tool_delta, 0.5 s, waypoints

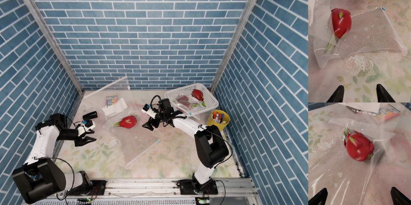R -46 751 478, -76 61 24, 35 6 94, 93. L -345 725 354, 63 72 29, 43 -2 -90, 50. Camera 889, 0 77 64, 100 0 0

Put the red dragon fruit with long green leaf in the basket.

R498516584520507481501 L500500500500500500499
